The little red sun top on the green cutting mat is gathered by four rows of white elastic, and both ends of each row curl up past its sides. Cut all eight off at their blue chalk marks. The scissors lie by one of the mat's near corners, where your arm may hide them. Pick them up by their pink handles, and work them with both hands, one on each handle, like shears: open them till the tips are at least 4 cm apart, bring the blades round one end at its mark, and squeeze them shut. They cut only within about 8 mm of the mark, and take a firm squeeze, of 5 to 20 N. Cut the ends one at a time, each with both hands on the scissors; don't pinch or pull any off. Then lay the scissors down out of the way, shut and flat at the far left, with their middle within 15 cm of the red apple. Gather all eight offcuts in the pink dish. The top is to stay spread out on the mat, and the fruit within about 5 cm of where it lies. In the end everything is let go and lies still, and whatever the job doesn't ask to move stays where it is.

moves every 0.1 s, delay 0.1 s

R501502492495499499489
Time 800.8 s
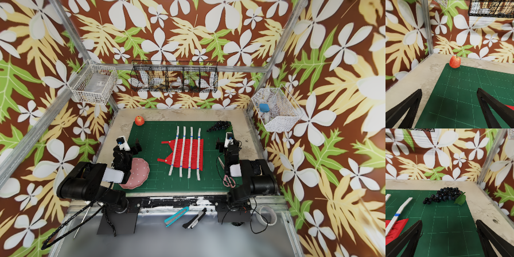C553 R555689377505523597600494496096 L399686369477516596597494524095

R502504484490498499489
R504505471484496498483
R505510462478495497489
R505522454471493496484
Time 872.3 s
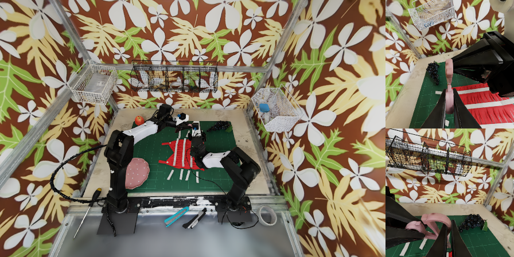C553 R508663384512498599598484487009 L498668384596528500494520402009

R487484501501502492493 L488485500502499497492
R488484501501502494493 L488486500502499496492
R487484501502501494493 L486486500502499494492
R487483501502501494493 L485486500502499494492
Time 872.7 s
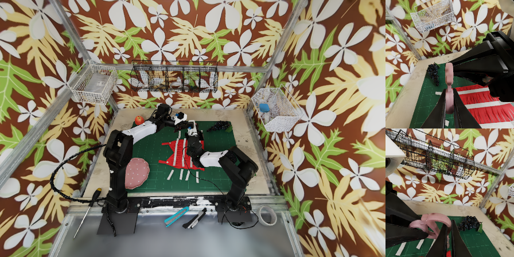C553 R505662384515498599596475485009 L496667384597524499494519402009

R487483501502501494493 L486486500502499494492
R488482502502502495493 L486485501502499494492
R490484502502501497493 L489486501502499496492
R493486501 L491487500502499498492
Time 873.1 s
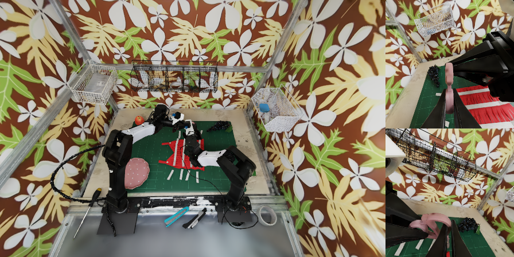C553 R502660385515498599594469485009 L494666384598518498494519402009

R496488500 L494488499
R497489500 L494489499
R496489500 L494489499
R497489500 L494489499
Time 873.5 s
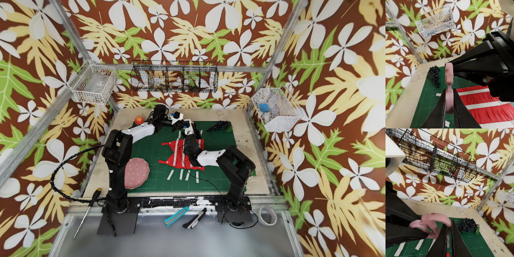C553 R501660385516497599593468484009 L493665385598517497494519402009

R497489501 L494490500
R498492501 L496492499
R501495500 L498496499
R503498500
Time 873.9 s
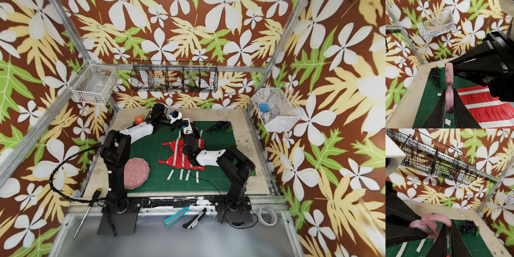C553 R500657385515496599593467485009 L492663385599517498495521402009

R503499500
R503499500
R503499500
R502499500500501501514
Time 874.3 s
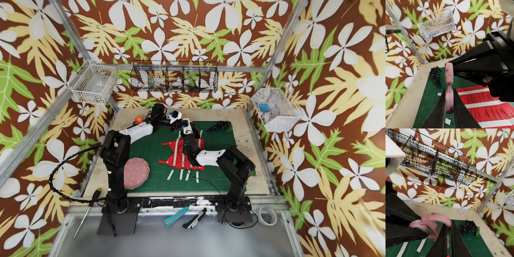C553 R499657385515496599593468485009 L492663385599517499495521402009

R502500500500501500512
R502499500500501500509
L499500504
L499500505
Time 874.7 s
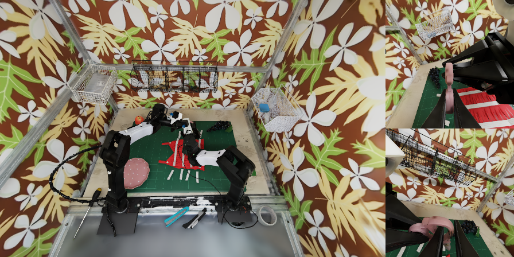C553 R500657385515496599593468484020 L492663383599517497494521402009

L499500505
R500500494 L499500505
R499501488 L499500505
R498501479 L499500504
R497503471 L499500504
R510509468497497502500 L499500504
R525513470495495504500 L499500504
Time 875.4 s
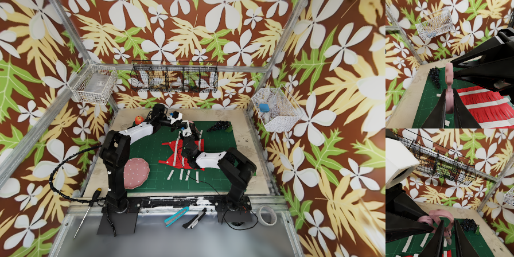C553 R498657378513496599594469487020 L492663383599517497494521402009

R538517479494494506500 L495500504502497500492
R540521488493492507500 L491501504504496500492
R532526495493491505500 L489501503505496500492
R529531496491488504500 L479502503510493501492
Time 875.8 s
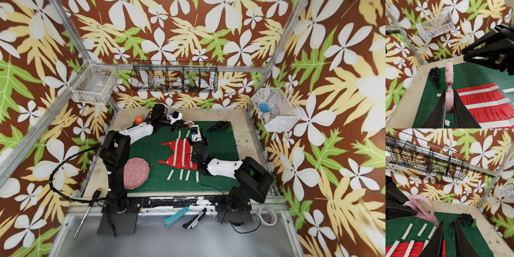C553 R511658372510499599596476490020 L492663383599517498495521402009

R527532497491486505500 L470502505515491501492
R525529497491487505500 L469501505517490501492
R524529497491486505500 L468501508519490502492
R523530498490485505500 L469503509520490503492
